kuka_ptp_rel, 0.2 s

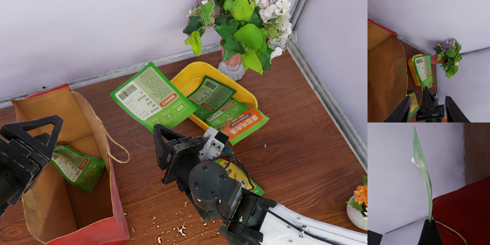R joints 42 93 54 33 27 114, 408 -33 251, 96 26 -12, -21 33 -92, 2. L joints -17 81 92 -36 19 -53, 389 129 385, 71 -56 -42, 0 -60 80, 46. Camera 154 -3 774, 44 -14 -89, -31 -95 -1

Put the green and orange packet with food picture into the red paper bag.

R: PTP_REL {A1 2.59, A2 0.98, A3 2.18, A4 2.26, A5 2.43, A6 -0.53}
R: GRIP(0.0)
L: PTP_REL {A1 0.78, A2 -0.12, A3 -1.25, A4 3.08, A5 2.90, A6 -2.03}
L: GRIP(46.3)
